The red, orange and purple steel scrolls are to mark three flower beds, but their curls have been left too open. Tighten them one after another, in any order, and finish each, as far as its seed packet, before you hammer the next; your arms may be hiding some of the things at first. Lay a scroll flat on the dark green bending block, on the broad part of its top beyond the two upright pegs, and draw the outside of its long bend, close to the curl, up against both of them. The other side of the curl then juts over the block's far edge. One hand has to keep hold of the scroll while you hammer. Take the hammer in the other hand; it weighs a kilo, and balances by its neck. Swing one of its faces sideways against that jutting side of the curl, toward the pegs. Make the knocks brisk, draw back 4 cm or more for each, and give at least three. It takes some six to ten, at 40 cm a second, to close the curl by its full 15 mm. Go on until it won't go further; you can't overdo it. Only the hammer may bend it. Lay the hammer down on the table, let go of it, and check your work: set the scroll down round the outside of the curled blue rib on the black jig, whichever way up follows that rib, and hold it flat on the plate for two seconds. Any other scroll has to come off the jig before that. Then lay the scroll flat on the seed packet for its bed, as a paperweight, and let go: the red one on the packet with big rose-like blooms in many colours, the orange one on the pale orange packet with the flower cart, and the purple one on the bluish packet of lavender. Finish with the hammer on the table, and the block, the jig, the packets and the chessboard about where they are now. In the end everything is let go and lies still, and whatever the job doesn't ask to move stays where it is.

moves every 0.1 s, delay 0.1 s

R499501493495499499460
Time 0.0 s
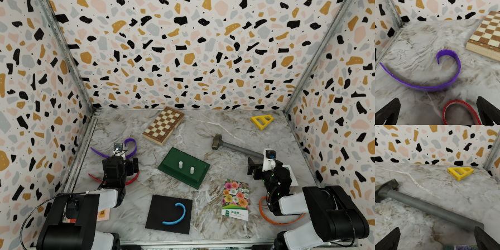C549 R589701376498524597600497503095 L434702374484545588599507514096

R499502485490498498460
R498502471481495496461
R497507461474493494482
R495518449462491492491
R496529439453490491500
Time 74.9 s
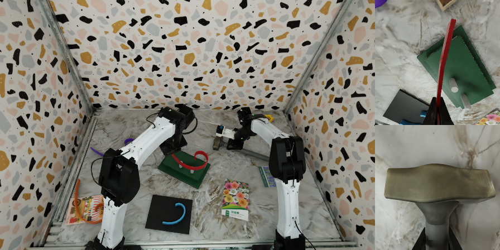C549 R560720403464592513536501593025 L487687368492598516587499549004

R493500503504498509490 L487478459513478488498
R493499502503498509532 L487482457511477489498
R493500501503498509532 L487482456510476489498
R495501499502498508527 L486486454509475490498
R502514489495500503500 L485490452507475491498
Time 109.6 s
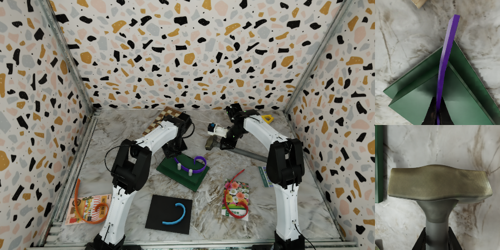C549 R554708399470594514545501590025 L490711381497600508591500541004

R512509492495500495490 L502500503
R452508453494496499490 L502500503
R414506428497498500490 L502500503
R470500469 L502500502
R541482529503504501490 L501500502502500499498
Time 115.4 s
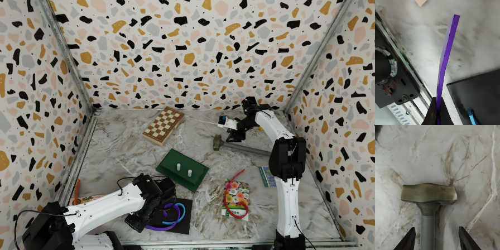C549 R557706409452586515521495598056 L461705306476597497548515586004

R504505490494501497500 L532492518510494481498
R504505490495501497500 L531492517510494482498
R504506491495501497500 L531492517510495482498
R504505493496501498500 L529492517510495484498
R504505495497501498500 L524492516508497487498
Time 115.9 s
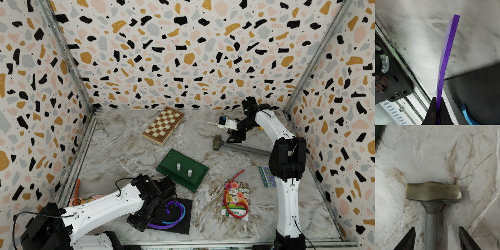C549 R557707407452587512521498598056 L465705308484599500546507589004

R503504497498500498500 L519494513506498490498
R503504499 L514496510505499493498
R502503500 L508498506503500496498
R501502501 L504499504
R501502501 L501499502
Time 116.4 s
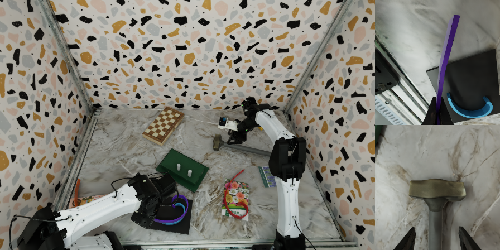C549 R558707406454588510522500598056 L470703311492600505544499590004

R500502501
R500502502
R500502501
R500501501
R500501501
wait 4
L499507501
L499514501500501501498
L499523502
L497531501500502502498
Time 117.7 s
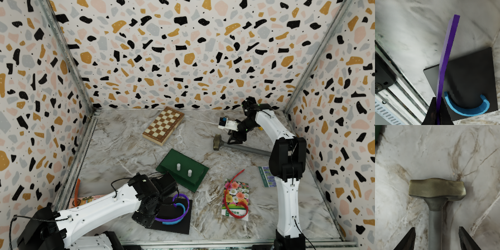C549 R558707406454588510522500598056 L470704311494600506545497589004

L496531501
L498526503500502501498
L499517504
L499512503
L497509501
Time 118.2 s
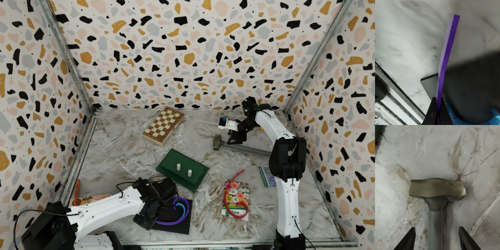C549 R558707406454588510521500598056 L470712311493600506546498589004

L496508499
L494508498
L494508498
L495506498
L497504500
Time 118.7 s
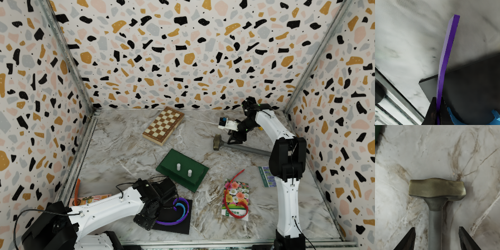C549 R558707406454588511521500598056 L470713311493600506547498588004

hold
hold
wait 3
L499503499
L500507498500499500498
L500510498
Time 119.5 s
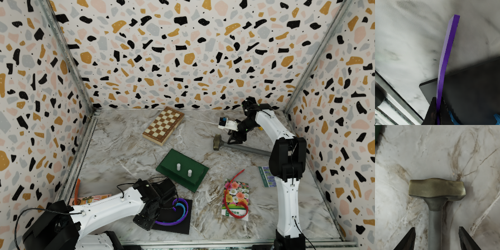C549 R558707406454588511521500598056 L469714311492600506547499588004

L502511499500498499498
L502508503501501499498
L501506506501503498498
L500503508501506498498
L498502509501508499498
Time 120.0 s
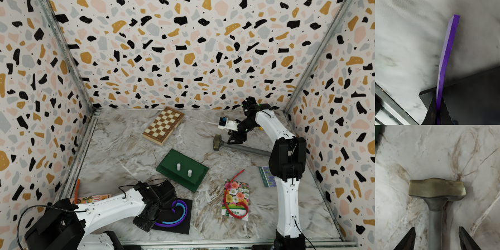C549 R558707406454588510521500598056 L468718312492600505548499588004

L498501508501510499498
L497502507500510500498
L498504505500508501498
L499506502499505502498
L499505501500503502498
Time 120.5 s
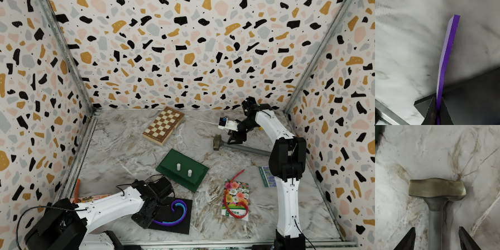C549 R558707406454588510521500598056 L467719314493600506555499583004

L500503500
L499503499
L499503499
L499503500
L499503500
L499503500
L498503500
L498503500
L498503500
L498503500
L498503500
L498503499
L499503499
L498503499
L498503500
L498503500
L498503500
L498503500
L498503499
L498503499
L498503499
L498503500
L498503500
L498503500
L498503499
L498503499
L498503499
L498503499
L498503499
L499501500500500500498
L500500500
R499491499500501500483
R498482499500501500483
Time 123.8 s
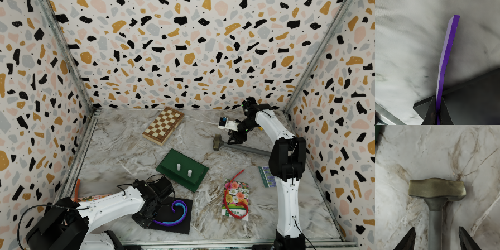C549 R558707406454588511521500598052 L468719315493600506556499583004

R490470489500501499490
R481463478499502498500
R468471458497503496500 L501498500500500500536
R455472445498504495500 L500496500500500500536
R449476440500504494500 L500494499500499500523
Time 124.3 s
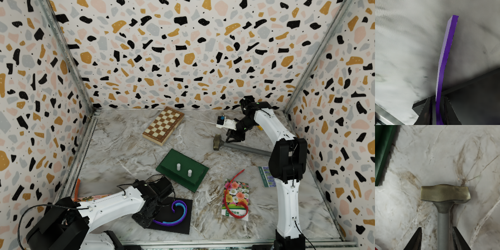C549 R553702400455589508523503597039 L468719315493600507556499583026

R450480446503506494500 L500492499
R454486452504508494500 L500483499
R456489454504510493500 L500474498
R456490454504511493500 L498462501500501499500
R456489454504511494500 L494456502500503500500
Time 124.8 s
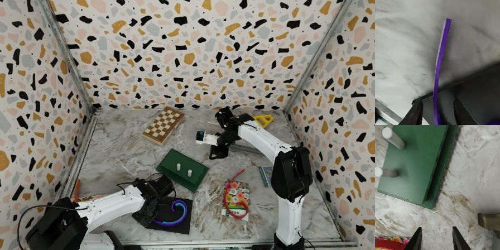C549 R531699375462592504523506597039 L468716316493599508556498583038

R457488453504511494500 L476462514501511503500
R458488453504511495500 L460470525501518505500
R458489452504511495500 L447478536503526508500
R459489451503512495500 L448479541504534508500
R459489451503512495500 L451478546506540507500
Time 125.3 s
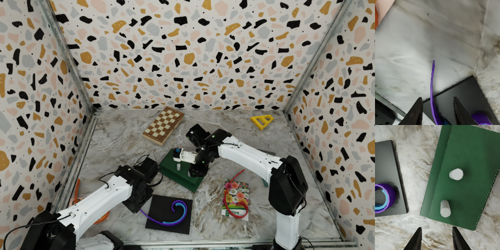C549 R511699352469595504528505596039 L457706326492599512564496576038

R458488452503512495500 L454478552508542506500
R457489453503512495500 L456478555508543506500
R457496453502512493500 L459480556508543505500
R460502451501512491500 L466480553509540504500
R461503451501512491500 L472481548509536503500
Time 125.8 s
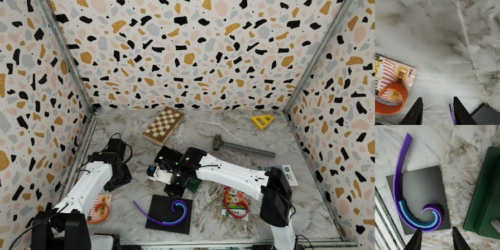C549 R488695327474597505534504594039 L434701345491598519590500543038

R466508455501511492500 L482482539509530501500
R471513459501511492500 L488483532508524500500
R484524474502509493500 L497478522507517499500
R492532486503508494500 L502472516506511498500
R501530496504506496500 L505462511506506498500
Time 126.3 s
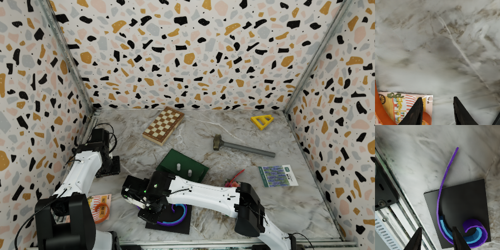C549 R475701311481598503539504592039 L427698353493597525598502520038

R501527503505505498500 L505458506504504497500
R499517505505503500500 L505462502502502497500
R497508505505502501500 L505468499501502497500
R497503505505502501500 L506479497501501496500
R499503504505502500500 L506487497500501496500
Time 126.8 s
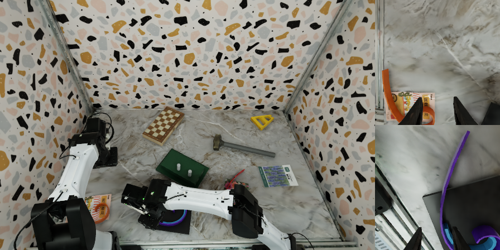C549 R475708309483599504542504590039 L426686356493596528599502516038

R501503504505502500500 L505491499501501496500
R501503504505501499500 L505490501502501497500
R502502504504501499500 L505489503503501497500
R500499503503501500500 L504489503503501497500
L504491503503501497500
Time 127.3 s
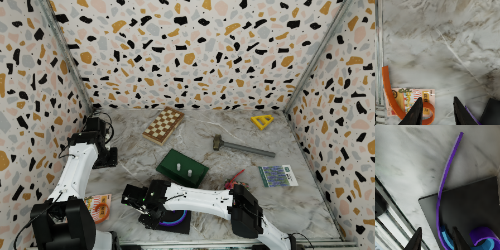C549 R475709311484598507544501590039 L427686355494596527599501516038

L503494502502500498500
R500499498 L501497500
R500499498 L500497500
R500499498 L500497500
L499498500
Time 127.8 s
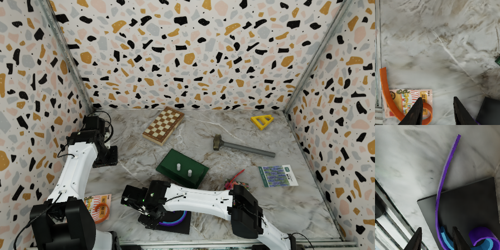C549 R475709311484598509544499590039 L428685356497596528599499515038

L499498500
hold
hold
hold
hold
hold
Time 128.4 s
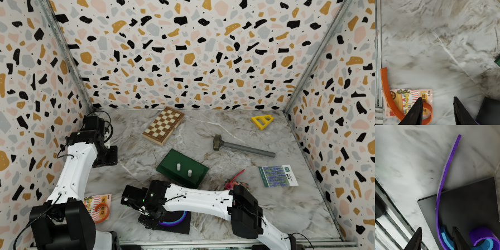C549 R475709311484598509544499590039 L428684356497596529599499515038

hold
R500506499
R500513499
R500521499
R497524500
R494521500
R493519501500500503500
R494515501
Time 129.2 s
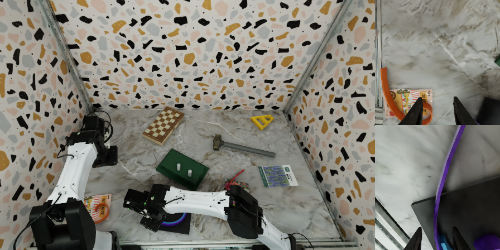C549 R476715311486599508544499590039 L428684356497596529599499515038

R495511500
R495507500
R496507500
R497507500
R498507499
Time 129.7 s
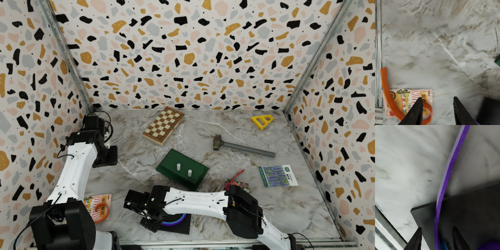C549 R475717311484598509544499590039 L428684356497596529599499515038

R499507499499500500461
R500506500499500500461
R500504500500500499484
R500503500
R500503500
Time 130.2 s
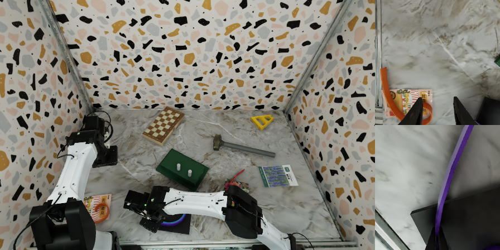C549 R475718311483598509544500590003 L428684356497596529599499515038

R500503500
R500503500
R500503500
R500502500
R500503500
R500490500
R500478500
R500462499
R500447500
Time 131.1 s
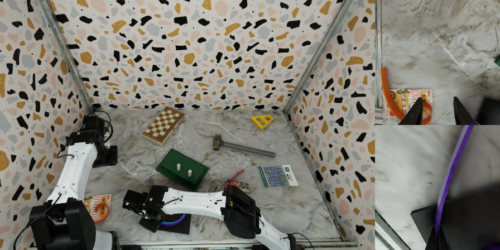C549 R475718311486599508544499590003 L428684356497596529599499515038

R503432501
R507423502501500504498
R528430509501501502498
R550437515501502501498
R574448524501504500498
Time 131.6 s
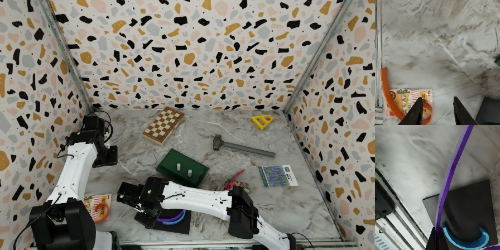C549 R477704311487599507545500589003 L428684356497596529599499515038

R586448535502506504498
R587452541504506508498
R582459541505505510498
R578467538505503510498
R577472536505502509498
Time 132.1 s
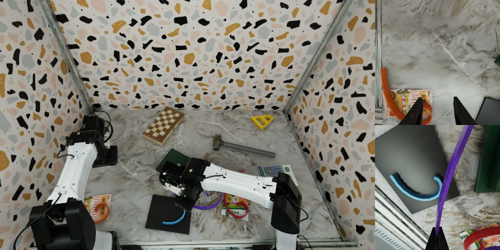C549 R511697322493600505554499584003 L428684356497596529599499515038

R578475535506501508498
R579476534506501508498
R581477533506500507498
R581478533506499506498
R582480532507498505498
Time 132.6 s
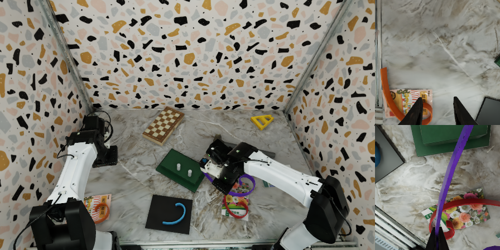C549 R544695337490599506564501577003 L428684356497596529599499515038

R582482529507497504498
R582483527506497503498
R582483526506496502498
R579487524506496502498
R575490525506495501498
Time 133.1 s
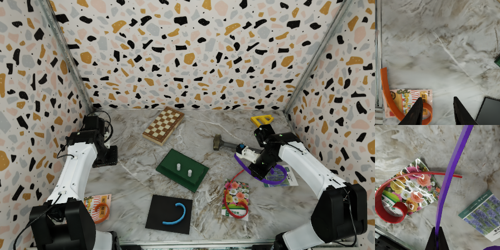C549 R579695351489599508572502570003 L428684356497596529599499515038

R559503523506494501498
R545513521507494501498
R525521515508493501498
R513526510508494501498
R505523506508495501498
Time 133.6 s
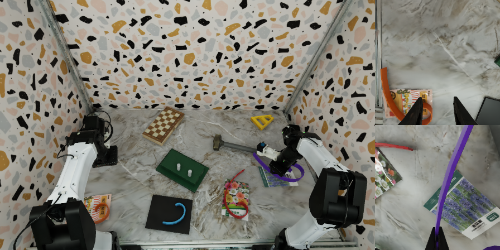C549 R601707357488599506571504570003 L428684356497596529599499515038

R504518508508497500498
R504504510509498500498
R504494510509499500498
R504488509508499500498
R503487506507499500498
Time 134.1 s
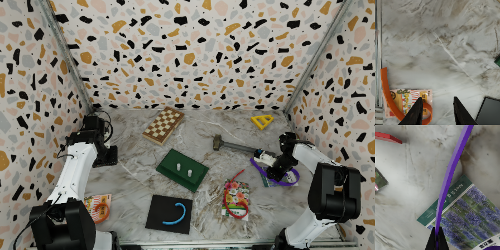C549 R601714358487599508570503572003 L428684356497596529599499515038

R503487503506499500498
R503487502505500500498
R502487501505500500498
R501488502504500500498
R500490502504500500498
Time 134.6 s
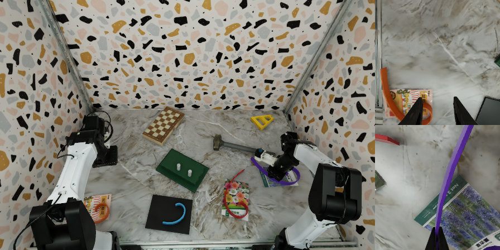C549 R601712359487599511569501572003 L428684356497596529599499515038

R500495501
hold
hold
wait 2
R500508499
R501516499
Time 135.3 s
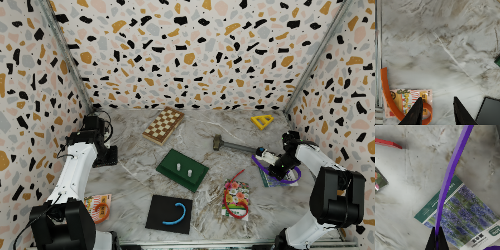C549 R601711359487598513569500572003 L428684356497596529599499515038

R501520500
R502521503
R502520506
R501520505
R501516504
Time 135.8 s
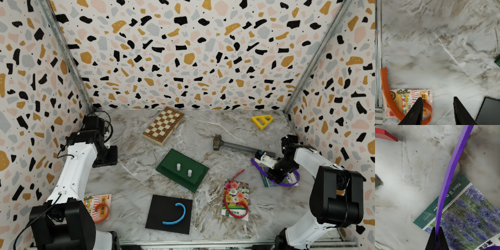C549 R602716358487598513570499572003 L428684356497596529599499515038

R501512504
R501507504499500500536
R500504503499500500536
R500503501498500500524
R500502501
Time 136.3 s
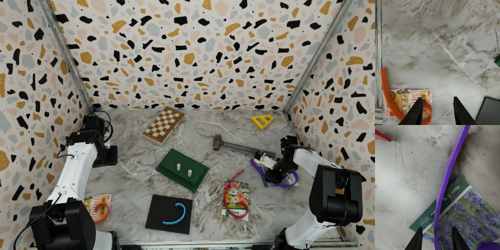C549 R602717359487598515570498572038 L428684356497596529599499515038

R500494501
R500486502
R500476501
R500468499
R499471497
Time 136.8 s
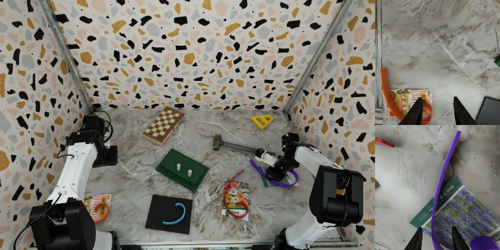C549 R602713360487598516570498572038 L428684356497596529599499515038

R499477495497500501500
R499490493495500501500
R499497493495500501500
R499500495496500501500
R499500498
